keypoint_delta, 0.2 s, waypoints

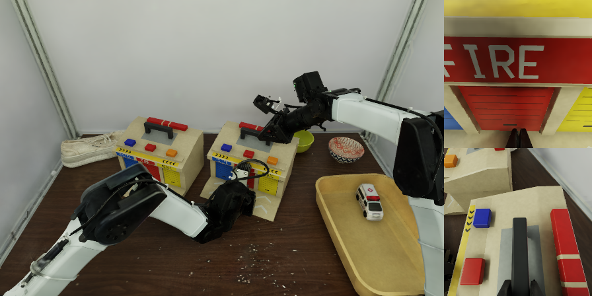R 122 496 679, -70 64 31, 41 0 91, 14. L 74 641 604, 39 29 87, 92 -1 -40, 0. Camera 669, 0 63 78, 100 0 0

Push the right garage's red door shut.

R500500500506500513494500487 L484471481500506498500506498
